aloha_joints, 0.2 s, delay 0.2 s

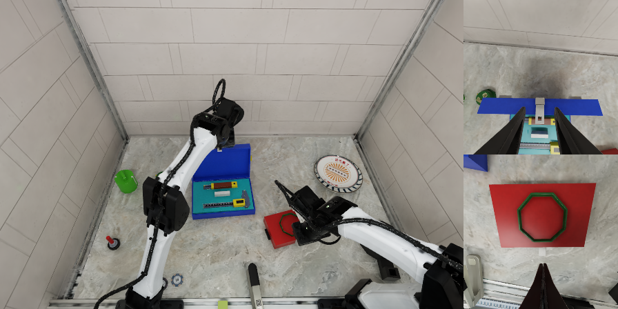R joints 35 75 50 -55 4 20, 204 -178 90, 17 4 -98, 26 -97 0, 0. L joints -26 130 138 -65 -19 -27, 514 103 220, 59 6 -81, 9 -100 0, 44. Camera -122 66 886, 65 -1 -76, -1 -100 1
[-0.446, 2.270, 2.400, -1.139, -0.324, -0.468, 0.48, 0.612, 1.311, 0.867, -0.954, 0.068, 0.343, 0.00]

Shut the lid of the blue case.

[-0.440, 2.277, 2.394, -1.122, -0.317, -0.464, 0.49, 0.612, 1.313, 0.867, -0.954, 0.068, 0.343, 0.00]
